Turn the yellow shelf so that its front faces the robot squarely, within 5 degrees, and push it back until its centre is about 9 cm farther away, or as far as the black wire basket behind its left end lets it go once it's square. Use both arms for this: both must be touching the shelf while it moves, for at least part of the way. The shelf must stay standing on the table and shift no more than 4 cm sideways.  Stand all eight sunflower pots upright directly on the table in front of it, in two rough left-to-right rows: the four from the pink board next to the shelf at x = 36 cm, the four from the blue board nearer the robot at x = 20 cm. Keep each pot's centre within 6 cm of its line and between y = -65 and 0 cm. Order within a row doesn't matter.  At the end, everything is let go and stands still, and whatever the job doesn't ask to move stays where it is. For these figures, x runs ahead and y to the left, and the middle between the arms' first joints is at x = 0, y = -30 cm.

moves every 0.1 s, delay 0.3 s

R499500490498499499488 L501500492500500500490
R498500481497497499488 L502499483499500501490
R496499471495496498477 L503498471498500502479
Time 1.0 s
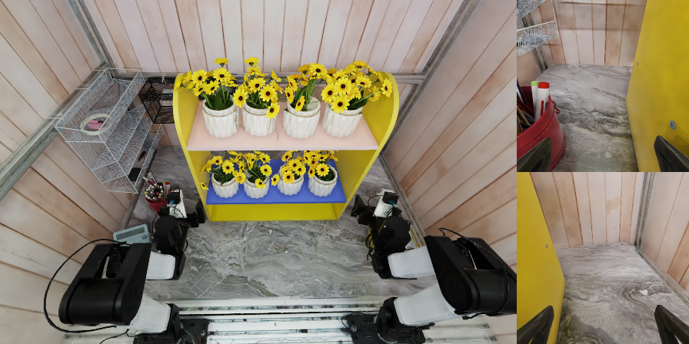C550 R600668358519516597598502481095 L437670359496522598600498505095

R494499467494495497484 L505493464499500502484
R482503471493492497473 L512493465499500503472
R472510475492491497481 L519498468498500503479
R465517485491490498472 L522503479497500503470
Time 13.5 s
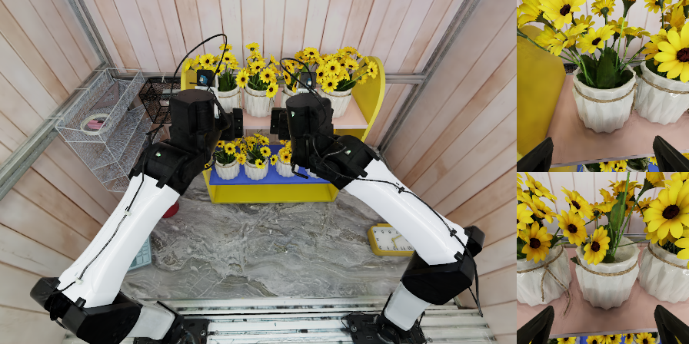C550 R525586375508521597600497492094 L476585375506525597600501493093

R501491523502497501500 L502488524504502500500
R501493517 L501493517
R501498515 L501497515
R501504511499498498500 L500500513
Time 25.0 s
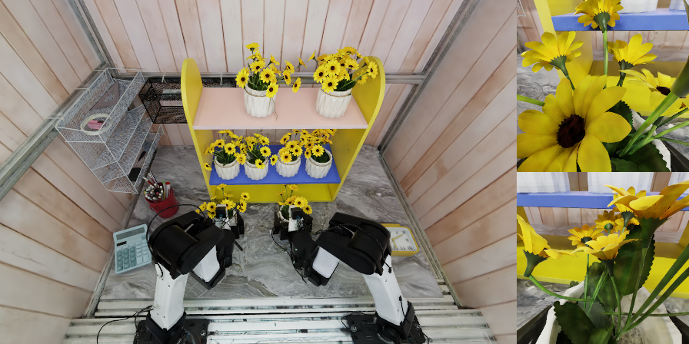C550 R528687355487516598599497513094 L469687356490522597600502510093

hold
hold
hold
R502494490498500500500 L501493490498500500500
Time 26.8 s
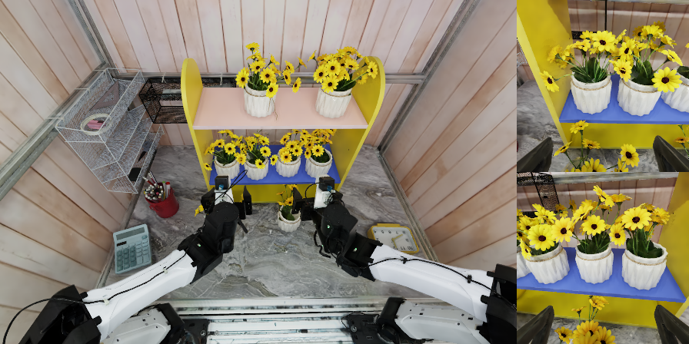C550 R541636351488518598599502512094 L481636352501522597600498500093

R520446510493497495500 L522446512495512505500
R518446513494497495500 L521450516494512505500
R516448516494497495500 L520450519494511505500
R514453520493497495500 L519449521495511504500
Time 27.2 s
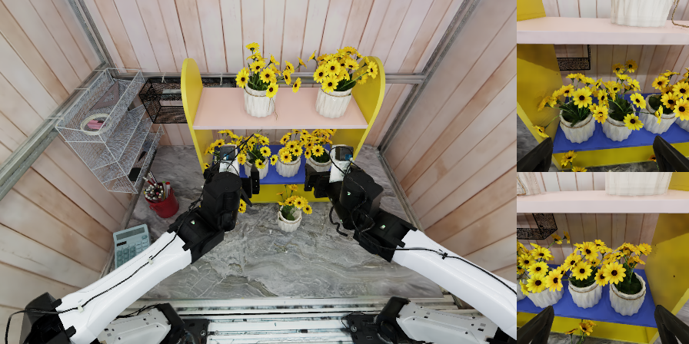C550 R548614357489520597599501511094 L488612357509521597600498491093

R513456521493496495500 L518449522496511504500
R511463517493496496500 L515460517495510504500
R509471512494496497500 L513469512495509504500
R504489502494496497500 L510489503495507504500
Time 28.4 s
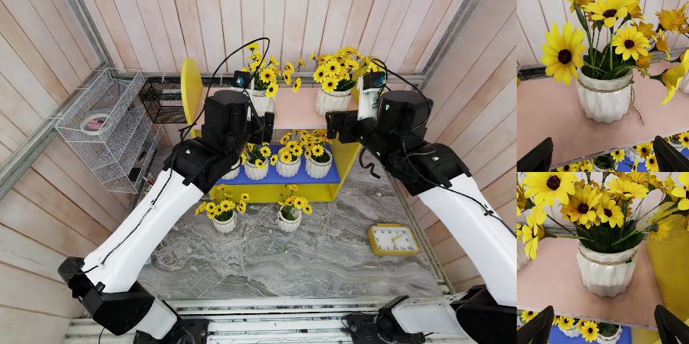C550 R555586370488527595599498513094 L496585371521526594597502478093

R502494497 L499496498
R502495497 L499496499
R501495497 L499496499
R501496498 L499497499
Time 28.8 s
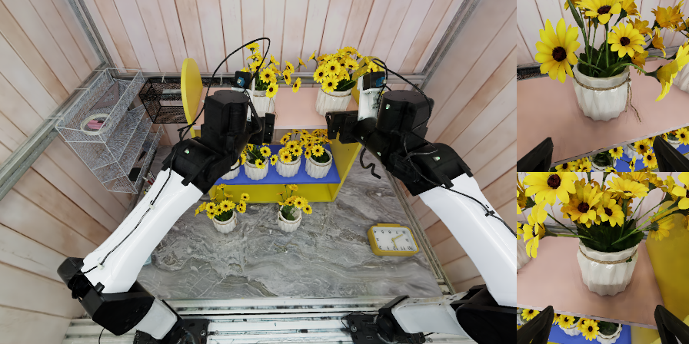C550 R555586369488528595599497513094 L497585371522527594597502476093

R501497499 L499498499
hold
hold
hold
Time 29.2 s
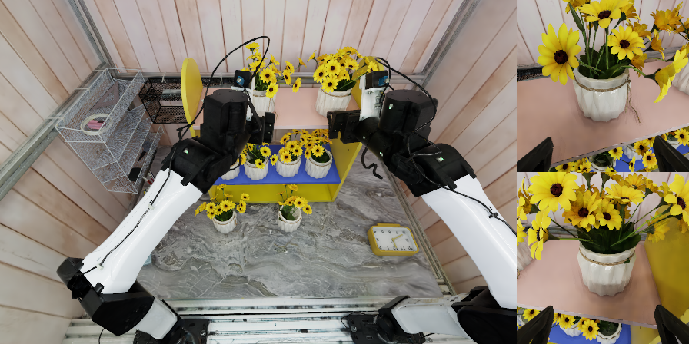C550 R556585369488526596599498513094 L497585371522526594597502476093

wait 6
R498501510501500500500 L502499509501500500500
R497501519502501500500 L504499520502500500500
R495502535504501500500 L507499536504500499500
R493503549505502500500 L513505550504500500500
R492504553504501499500 L517512552502501501500
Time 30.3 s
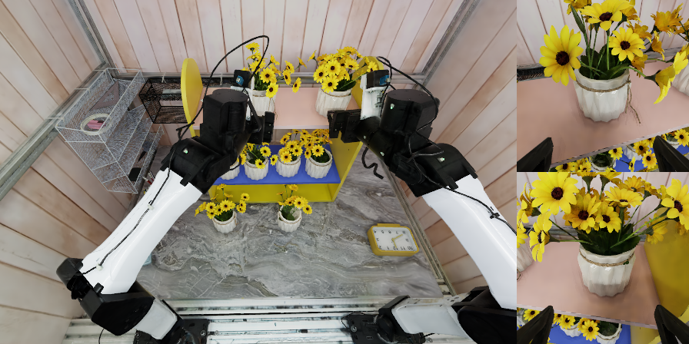C550 R556584369488526596599498513094 L496584371522525594597501477093

R491501550504500499500 L518513547501502502500
R492498539504499500500 L516509538501503502500
R494496530504499500500 L513504532501502502500
R495497522 L511506525501502503500
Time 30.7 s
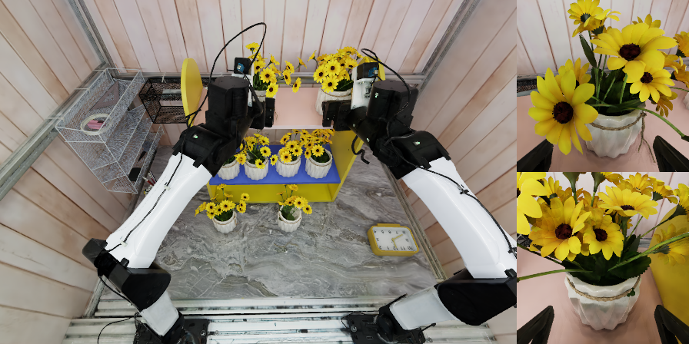C550 R555586382490524596599498511094 L498583383521522595598499479093

R496499518 L510512521499502504500
R496502516 L509519518497502505500
R496504515 L509519518496502504500
R497506513 L507520515496501504500
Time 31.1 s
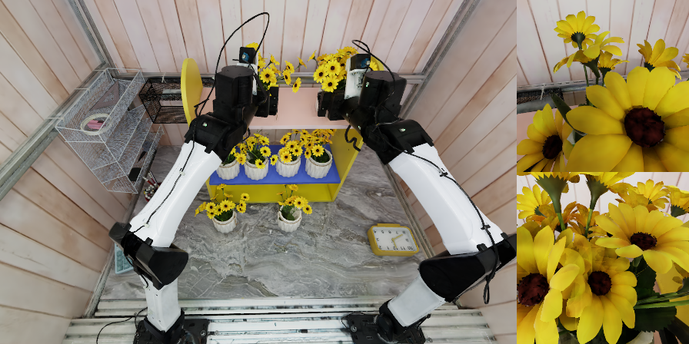C550 R553584391490521597599499511094 L500579392522517596598498478093

R497507510 L507521512496501504500
R498507508 L506521510496501505500
R498507507 L506520510496501504500
R498507507 L506520509496501504500
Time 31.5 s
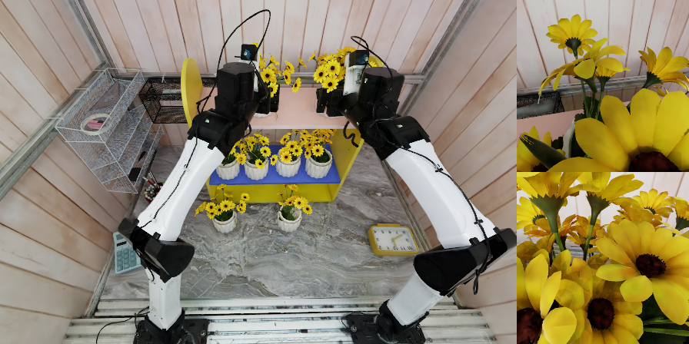C550 R553584393489520597599499511094 L501579394522517596597498478093

R498507508 L506520510496501504500
R498507507 L505519509497501504500
R499505505 L503513506498501503500
L501505502
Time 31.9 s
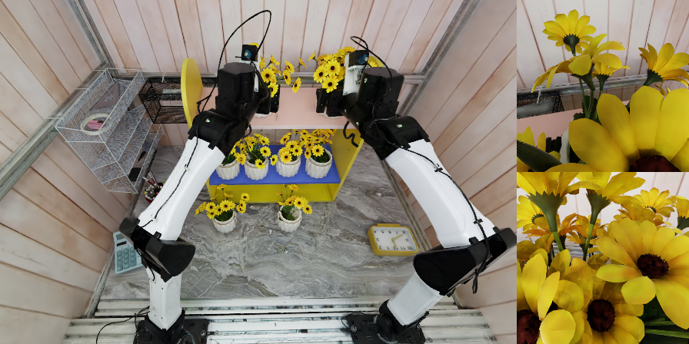C550 R553584393489521597599498511094 L501580394523518596597499477093

R500498500
hold
hold
hold
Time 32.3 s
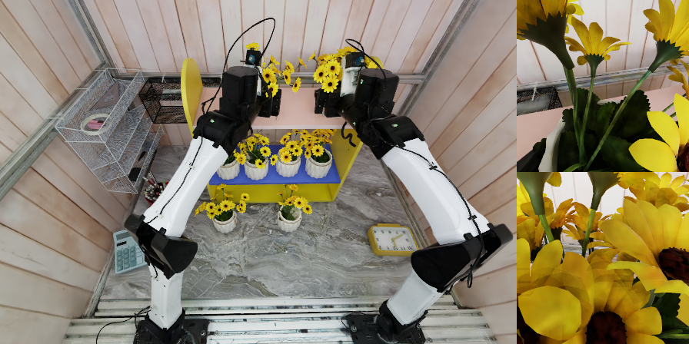C550 R553585395489521597599497511094 L502584396523521595597501476093

hold
L500497499
L500496499
L499496499
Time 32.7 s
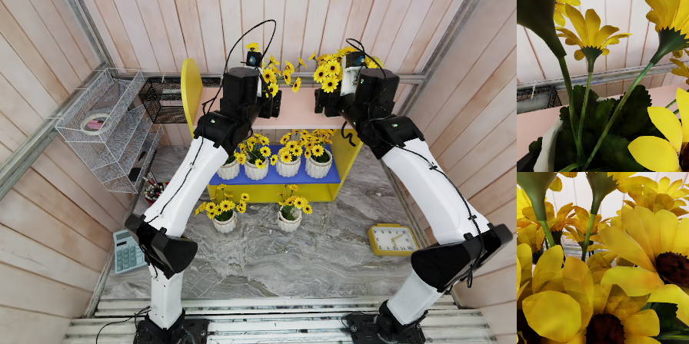C550 R553585395489521597599497511094 L502585397523522595597502476093

L499496499
L500496499
R500501499499500500460 L500496499501500499460
R500500499499500500460 L499497499501500499460
R500501499499500500460 L499497499501499499460
R500501499499500500460 L499497499501499500460
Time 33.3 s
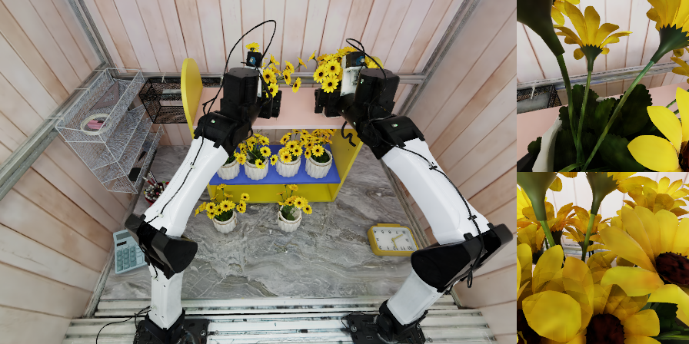C550 R553585395490521597599497511090 L503585397523522595597502476088

R500501499499500500460 L498497498500499500460
L499497498
L499497498
L499497498
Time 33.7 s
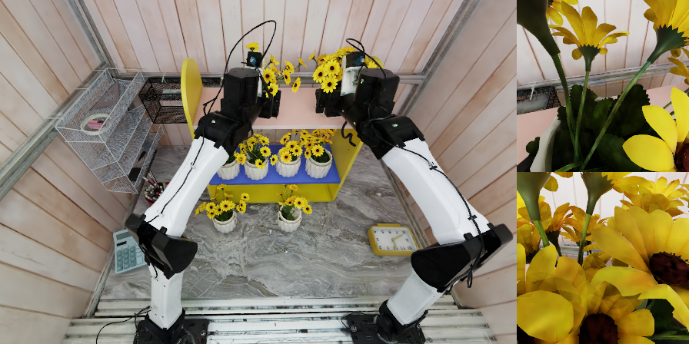C550 R553585395490521597599497511090 L503585397523521595597501476088

L500497498
L500497498
L499497498
L499497500
L499497500
L500497500
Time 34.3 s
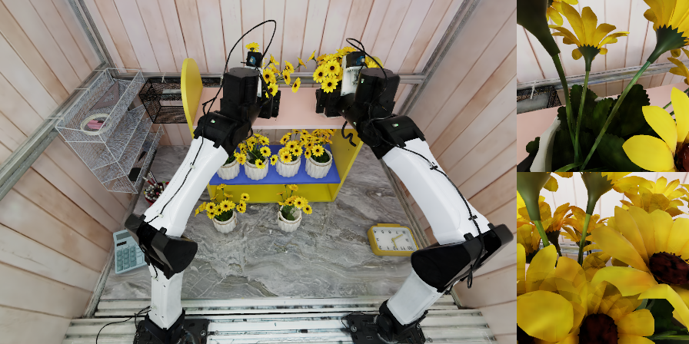C550 R553585395490521597599497511090 L502585396523522595597502476088

L500497500
L500497501
L500498501
L500498501
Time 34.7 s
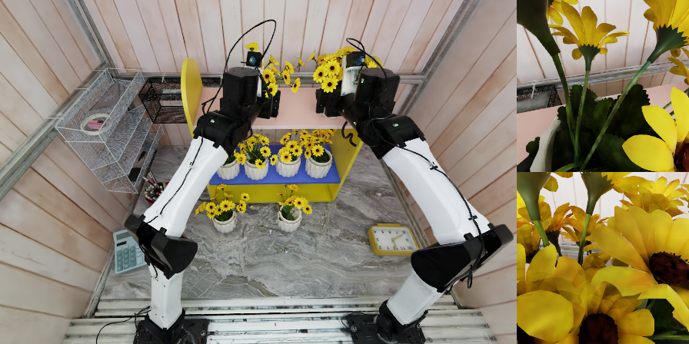C550 R553585395490521597599497511090 L502585396522523595597502477088

L500498501
L500498501
R501492493 L499488493
R502483487501500500490 L497479485
R503476475 L494473474
R505468466503500501490 L493471466
R505467465505500502490 L495480469
R507466457506500502490 L492482466
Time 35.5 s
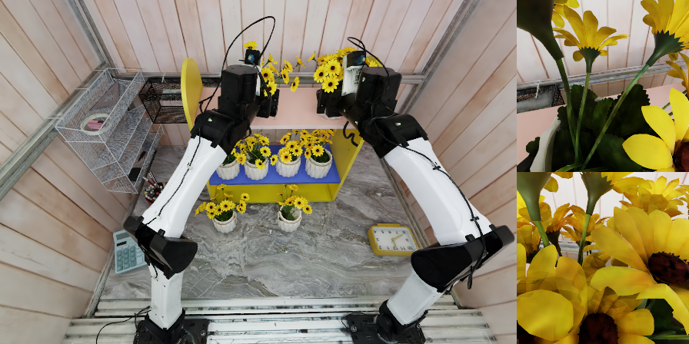C550 R553585393490524597599497511090 L501581394521522595597502478088

R509466452508501503490 L490485466
R509469456508501503490 L491490471
R509468455509502504490 L492488470502500498490
R509468455510502505490 L492488468503500497490
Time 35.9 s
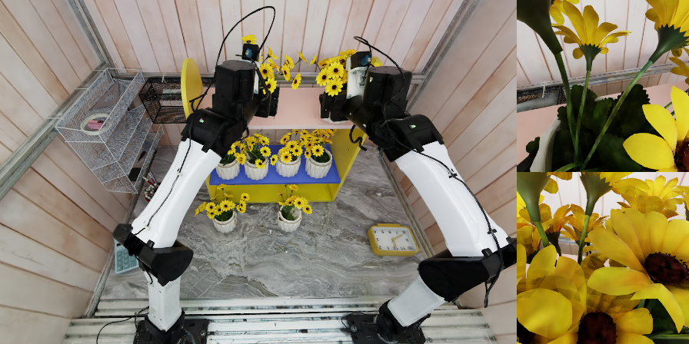C550 R554584383489529595599495513090 L499579386522523595597503477088

R509473457509503504490 L492489469502500497490
R510474455509503504490 L491484464503500496490
R511474455509503505490 L490482461504500496490
R512477455508503505490 L488486459503500497490
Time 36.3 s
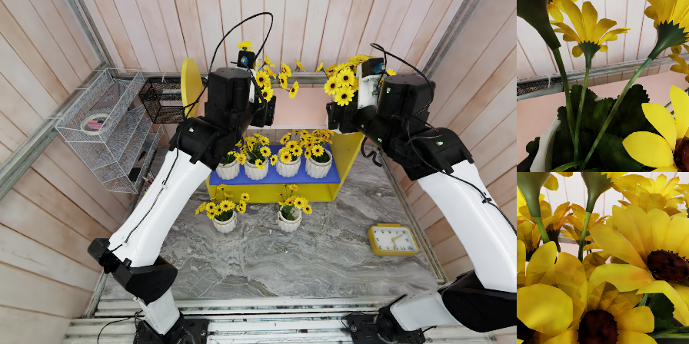C550 R555582371488529595599495514090 L498579378522526594597504477088

R512487458508504505490 L488488456503500497490
R511496461508505505490 L487491455503499497490
R511505464507506504490 L487497454502499497490
R509495478508505505490 L490497469501499497490
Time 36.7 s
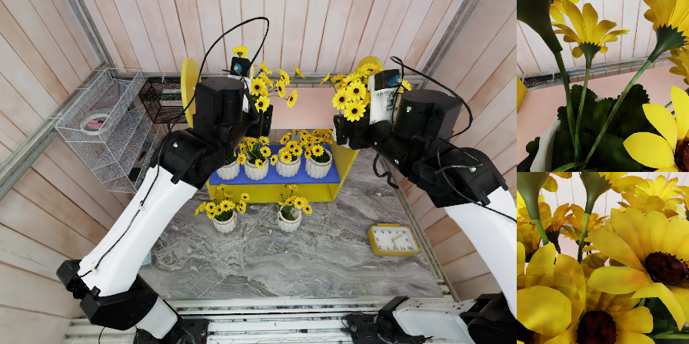C550 R557580355487528595599494515090 L495576365523524594597504476088

R509498488509506506490 L492508474501498497490
R508505494510507507490 L495521477500497498490
R505517494509507506490 L497535472
R503503496510506507490 L499521480
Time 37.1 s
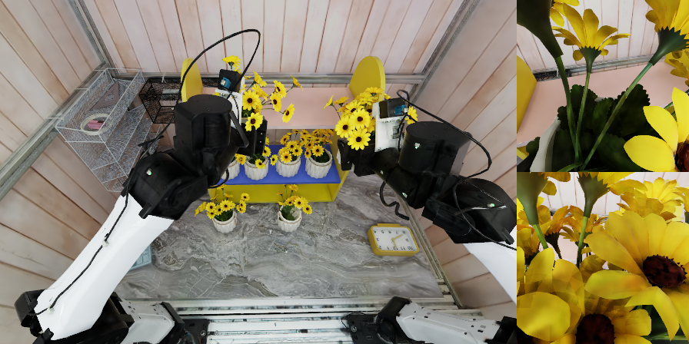C550 R558587346489530595599492514090 L492574352523521595597502476088

R504497500512506509490 L498517490503497496490
R504496502513507510490 L499519497505496495490
R504506501513507510490 L502533498504496496490
R503499501512506509490 L503525498503497496490
